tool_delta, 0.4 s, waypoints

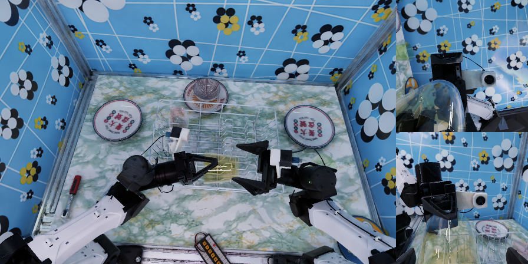R 114 578 219, -97 -16 19, 20 -4 98, 86. L 42 570 216, 97 -9 21, -6 -99 -12, 8. Camera 865, 1 88 47, 100 -1 0

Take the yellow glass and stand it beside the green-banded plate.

R504493473505498508501 L529495453513503511492
